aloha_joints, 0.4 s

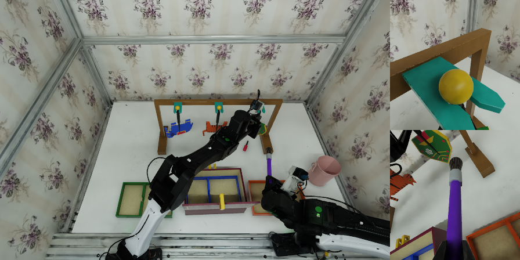R joints 65 39 28 -43 55 87, 194 -213 163, 89 -5 -45, -32 -77 -55, 15. L joints -49 135 112 10 0 -1, 445 -221 220, 63 -74 -22, -76 -65 0, 12. Camera -109 95 891, 61 -6 -79, -10 -99 0
[-0.863, 2.348, 1.949, 0.170, -0.002, -0.014, 0.13, 1.132, 0.688, 0.484, -0.749, 0.966, 1.513, 0.15]

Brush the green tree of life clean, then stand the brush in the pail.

[-0.863, 2.339, 1.946, 0.148, -0.002, -0.015, 0.00, 1.141, 0.691, 0.481, -0.722, 1.019, 1.495, 0.00]
